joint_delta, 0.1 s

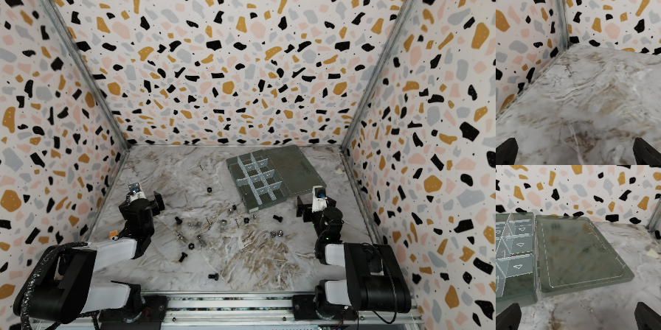R joints -3 78 10 54 -6 -5, 348 -306 122, 97 5 -24, 7 -100 5, 94. L joints -8 77 17 39 -31 -7, 348 343 127, 87 40 -30, 40 -91 -6, 94. Camera -131 -47 883, 65 -2 -76, -1 -100 1

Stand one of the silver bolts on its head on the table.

R442381534267400444490 L432480644127426298495
